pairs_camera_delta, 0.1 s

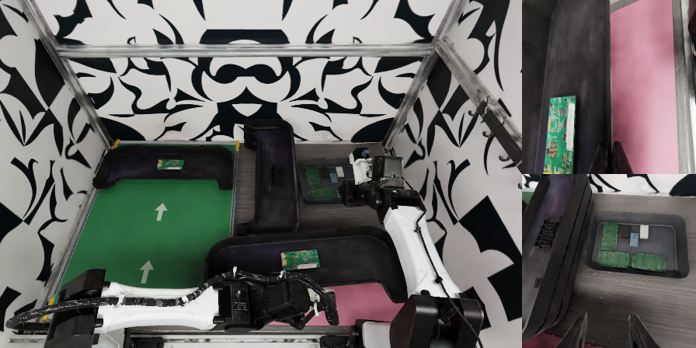R 247 43 844, -18 -6 98, 98 -7 18, 37. L 99 275 717, 58 7 81, 8 99 -14, 4. Camera 911, 1 -61 -79

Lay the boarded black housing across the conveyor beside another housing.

R: position x=+0 y=+0 z=+0 rotation rx=+0.0 ry=+0.0 rz=-0.1 grip=-1 | L: position x=-38 y=-3 z=-4 rotation rx=-0.6 ry=-3.0 rz=+0.5 grip=-4
